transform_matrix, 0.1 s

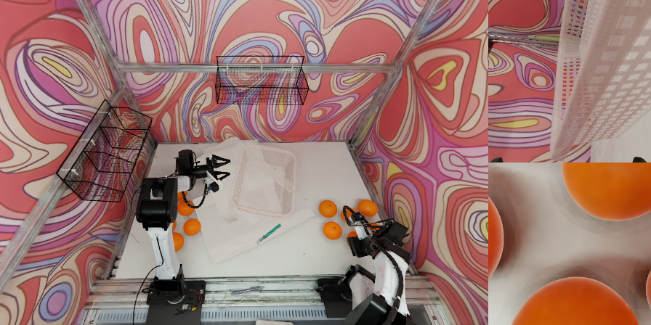R 164 -386 39, 49 -6 -87, 19 -97 17, 62. L 456 134 143, 24 -96 -11, -14 8 -99, 74. Camera -119 65 881, 63 -1 -77, -1 -100 0
right matrix: 0.852 0.191 0.487 0.164 0.251 -0.966 -0.060 -0.386 0.459 0.174 -0.871 0.039; gripper: 0.062
left matrix: -0.960 -0.138 0.243 0.456 -0.255 0.078 -0.964 0.134 0.114 -0.987 -0.110 0.143; gripper: 0.074

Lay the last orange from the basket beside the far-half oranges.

right matrix: 0.854 0.192 0.483 0.163 0.244 -0.969 -0.045 -0.383 0.459 0.156 -0.875 0.037; gripper: 0.055
left matrix: -0.963 -0.129 0.238 0.456 -0.248 0.073 -0.966 0.135 0.108 -0.989 -0.102 0.143; gripper: 0.075
